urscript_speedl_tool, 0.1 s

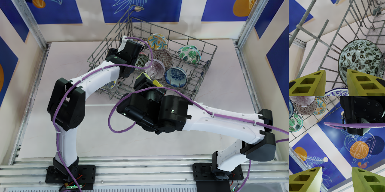R 14 573 409, -1 27 96, -76 -63 16, 35. L -143 737 672, -40 47 79, 83 56 9, 24. Camera 938, -1 86 52, 100 1 0

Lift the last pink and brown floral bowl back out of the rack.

speedl(in_tool([0.004, 0.004, -0.007, -0.01, -0.02, -0.02]), a=5) # right
rq_move(157) # right
speedl(in_tool([-0.004, 0.004, 0.008, 0.02, -0.01, -0.02]), a=5) # left
rq_move(189) # left
